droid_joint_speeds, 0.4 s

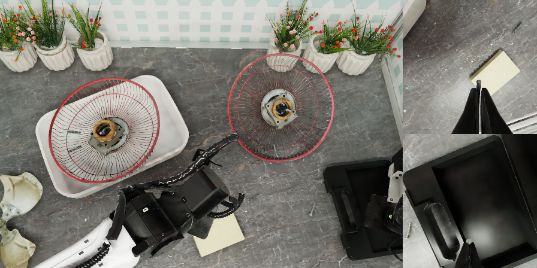R joints -23 73 44 -38 -2 -7, 256 -405 88, 37 -12 -92, -27 -96 1, 2. L joints -55 96 77 -45 -9 -27, 260 -8 149, 38 -24 -89, -42 -91 7, 3. Camera 72 1 867, 43 -3 -90, -2 -100 2

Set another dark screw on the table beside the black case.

[-0.23, 0.17, -0.33, 0.48, -0.10, -0.20, 1.00, -0.26, 0.31, 0.30, 0.01, -0.09, -0.07, 1.00]
